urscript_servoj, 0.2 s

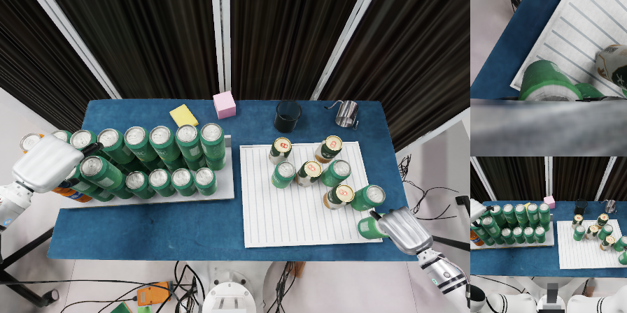R joints 13 -56 -8 -80 -106 74 -10, 291 -443 113, 10 8 -99, 80 59 13, 62, tips -26 85 132, -36 135 143, -42 84 99, -60 84 95, -65 80 62. L joints -37 -25 5 -107 96 65 -1, 397 336 309, 21 -21 -95, 75 -60 30, 89, tips 20 74 139, 30 151 143, 34 83 89, 46 79 72, 62 74 65. Camera 198 -12 861, 38 0 -93, 1 -100 0
servoj([0.2232, -0.9698, -0.1451, -1.3900, -1.8514, 1.2972, -0.1818]) # right
rq_move(99) # right
set_thumb([-0.026, 0.085, 0.132]) # right
set_index([-0.036, 0.135, 0.143]) # right
set_middle([-0.042, 0.084, 0.099]) # right
set_ring([-0.060, 0.084, 0.095]) # right
set_little([-0.065, 0.080, 0.062]) # right
servoj([-0.6513, -0.4442, 0.0823, -1.8742, 1.6676, 1.1275, -0.0219]) # left
rq_move(28) # left
set_thumb([0.020, 0.074, 0.139]) # left
set_index([0.030, 0.151, 0.143]) # left
set_middle([0.034, 0.083, 0.089]) # left
set_ring([0.046, 0.079, 0.072]) # left
set_little([0.062, 0.074, 0.065]) # left

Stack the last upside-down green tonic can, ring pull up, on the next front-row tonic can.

servoj([0.2405, -0.8393, -0.1491, -1.4912, -1.8650, 1.3104, -0.1551]) # right
rq_move(218) # right
servoj([-0.6170, -0.4762, 0.0793, -1.8926, 1.6759, 1.2047, -0.0528]) # left
rq_move(11) # left
set_thumb([0.019, 0.075, 0.139]) # left
